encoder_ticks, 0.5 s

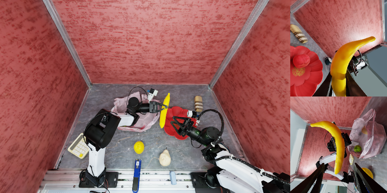R joints 23 60 11 52 -31 86, 252 -103 218, 58 81 4, 12 -3 -99, 66. L joints -30 116 61 72 61 -74, 335 -62 229, -4 -99 13, -49 13 86, 25. Camera -51 59 798, 63 0 -77, 0 -100 1
2314,2732,2177,2644,1691,3030,66,1706,3373,2737,2864,2743,1207,25

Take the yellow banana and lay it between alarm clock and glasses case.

2315,2733,2176,2644,1691,3030,66,1706,3366,2737,2862,2744,1207,20
